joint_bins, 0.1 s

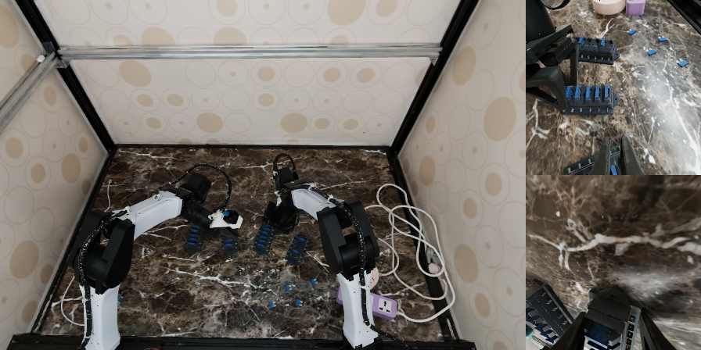R joints 20 123 86 -44 -22 39, 388 -101 25, 2 41 -91, -30 -87 -39, 49. L joints -25 121 85 -42 51 79, 331 8 85, -21 -75 -62, -95 31 -5, 10. Camera -100 -74 929, 62 -1 -79, -2 -100 -1

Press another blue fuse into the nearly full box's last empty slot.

128 128 128 128 128 128 115 128 128 128 128 128 128 25
